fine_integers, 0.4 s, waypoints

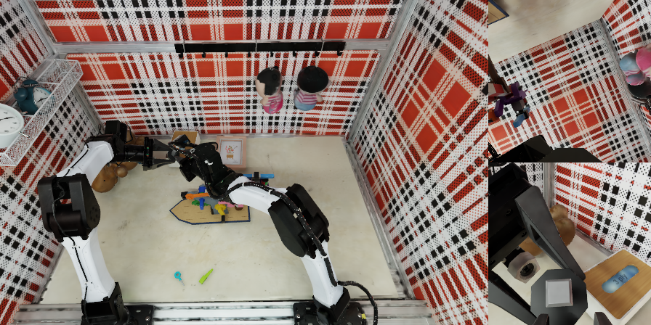R 443 144 227, 67 71 -22, 74 -67 9, 28. L 461 185 210, 20 -93 -32, 92 6 40, 40. Camera -133 -64 879, 64 0 -77, -1 -100 -1
44271,14405,22710,-19440,-9505,-16097,2832,46122,18533,21027,15171,12126,-6295,3979

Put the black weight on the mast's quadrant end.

43728,13621,23180,-19454,-9455,-16148,2884,46312,21164,22648,15082,12577,-4997,0
